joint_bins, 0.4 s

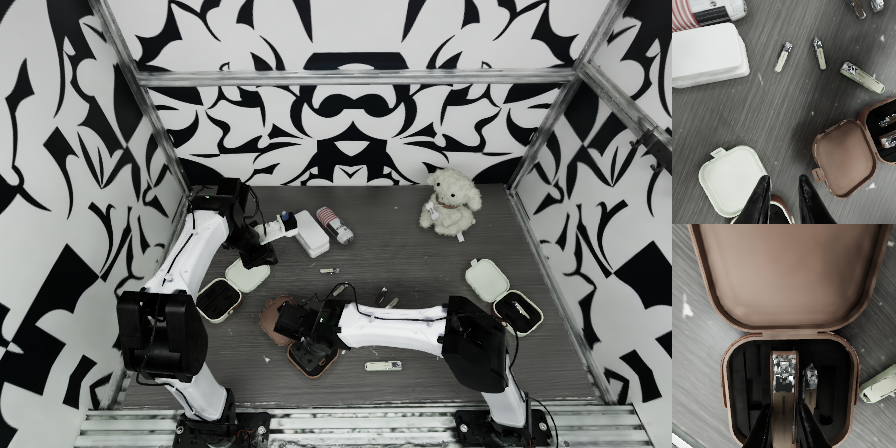R joints 71 120 91 -48 7 25, 166 117 46, 18 18 -97, 71 -70 0, 17. L joints -3 97 86 -66 22 59, 346 215 172, 16 -40 -90, -92 -39 1, 18. Camera -122 67 885, 63 -1 -78, -1 -100 1

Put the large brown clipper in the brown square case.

128 128 128 128 128 128 0 128 128 128 128 128 128 48
